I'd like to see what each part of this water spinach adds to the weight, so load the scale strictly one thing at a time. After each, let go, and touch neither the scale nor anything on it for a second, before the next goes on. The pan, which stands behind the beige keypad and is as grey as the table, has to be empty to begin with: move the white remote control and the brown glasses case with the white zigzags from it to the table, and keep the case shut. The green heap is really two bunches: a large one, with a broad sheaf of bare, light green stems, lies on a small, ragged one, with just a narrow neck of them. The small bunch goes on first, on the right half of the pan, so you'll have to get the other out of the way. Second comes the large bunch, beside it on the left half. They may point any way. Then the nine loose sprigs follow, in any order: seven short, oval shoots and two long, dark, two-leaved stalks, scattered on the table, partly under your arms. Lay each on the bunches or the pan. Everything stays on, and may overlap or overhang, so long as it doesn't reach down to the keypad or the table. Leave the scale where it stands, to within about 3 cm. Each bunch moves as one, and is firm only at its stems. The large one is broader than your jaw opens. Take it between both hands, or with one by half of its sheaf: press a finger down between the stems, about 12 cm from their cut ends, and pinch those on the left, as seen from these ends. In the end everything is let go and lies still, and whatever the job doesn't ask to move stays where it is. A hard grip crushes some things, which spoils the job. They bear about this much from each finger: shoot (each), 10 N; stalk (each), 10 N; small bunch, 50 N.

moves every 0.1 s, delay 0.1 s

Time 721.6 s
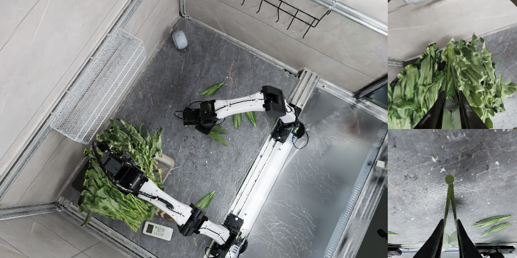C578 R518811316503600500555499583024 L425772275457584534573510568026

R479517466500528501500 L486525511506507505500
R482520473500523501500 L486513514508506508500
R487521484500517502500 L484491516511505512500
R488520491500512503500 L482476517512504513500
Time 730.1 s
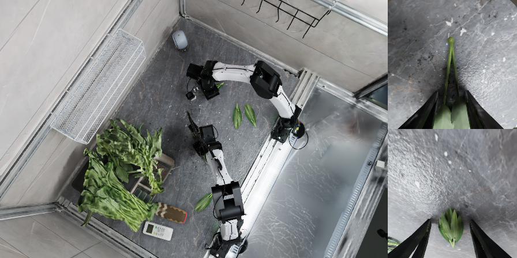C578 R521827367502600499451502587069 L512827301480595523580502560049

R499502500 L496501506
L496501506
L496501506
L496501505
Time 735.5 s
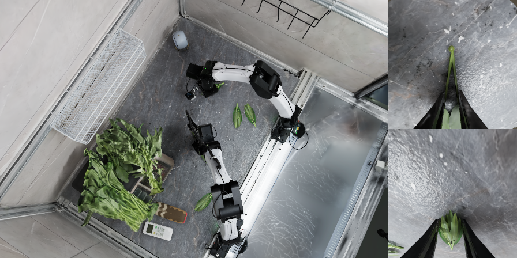C578 R521827368501600500452500588043 L511827303481595526581500559026

R500488500 L486444496502502503500
R500481499500497500500 L475419498506503505500
R495474500501494502500 L467396501511505508500
R487468496502491505500 L459385500513507510500
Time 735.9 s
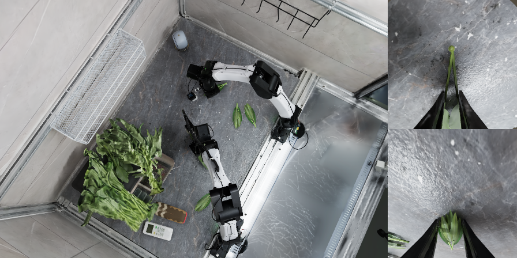C578 R524826366508600498452506588043 L507819300481596520581504558026

R481463492502488508500 L456386495512508511500
R478462483503484509500 L451397488510510512500
R477460476503480510500 L447406483508510512500
R475459470503477511500 L440416478508511512500
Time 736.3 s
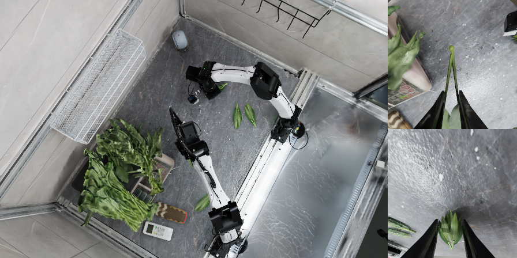C578 R525823362512599497444510582043 L490791299475592530584505554026

R473457468503474513500 L435419478509511513500
R472458464502471514500 L430432477509512513500
R472461461501468513500 L427445479508512513500
R472465456501464513500 L425468482506511510500
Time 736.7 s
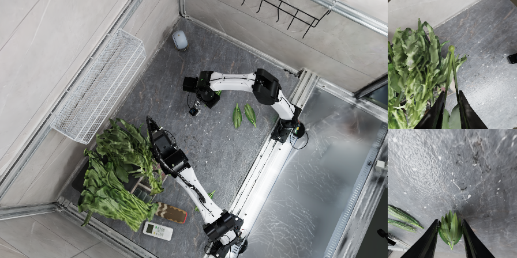C578 R523819351513599498428511569043 L469773292468588536585510551026

R471467453500462513500 L424484484504511508500
R472471448499459513500 L430496487504510506500
R471472446499457513500 L436498489505509506500
R471478443498456513500 L449500494505508506500
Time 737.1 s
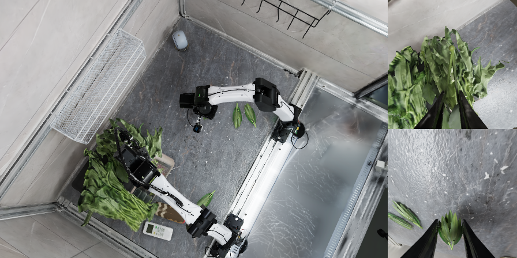C578 R519816333512599500407511534043 L439773282466586538587513547026

R471484440498456512500 L457501498506507506500
R472493443498461510500 L469502503506506506500
R473502447498465509500 L477502506506505506500
R477512458498472508500 L484496510507504508500
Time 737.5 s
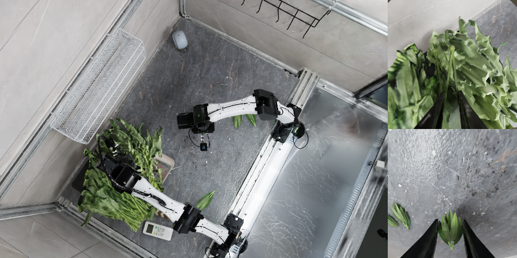C578 R515814314508600502401508493043 L426783278470587539589511544026

R478515467498477508500 L487493513507503509500
R476515479497484510500 L489488513507502509500
R476516487497488510500 L489477511507502510500
R478514492497492510500 L490471510507501510500
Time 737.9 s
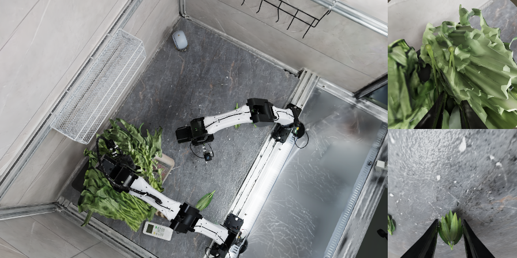C578 R514821306510599503404510473043 L424790279472588539590510543026

R481512493497494509500 L491471510507501510500
R481506493497496509500 L491472509507501510500
R481500493497497509500 L491472509506501509500
R482496494497497509500 L493472508506501509500
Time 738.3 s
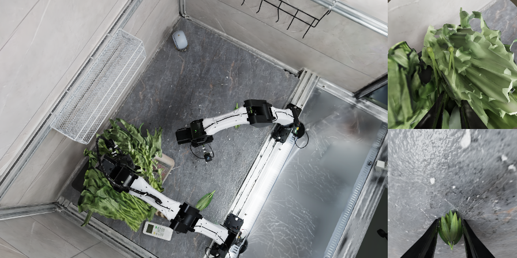C578 R514826305509600503405509470043 L424790279470587540590511543026

R483495494498497508500 L494473507505501508500
R484495494498497508500 L496474505505501507500
R484495494498497508500 L498478503503501506500
R486495494498498507500 L499484501502501504500
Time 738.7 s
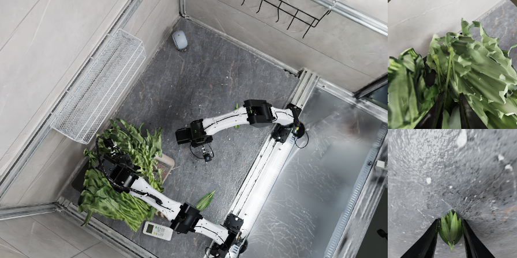C578 R512827305507600503405507469043 L422786281466583544589514543026

R489495495498498506500 L501493500
R493495496499499504500 L502502499
R496495497 L502506499
R499495498 L502505499
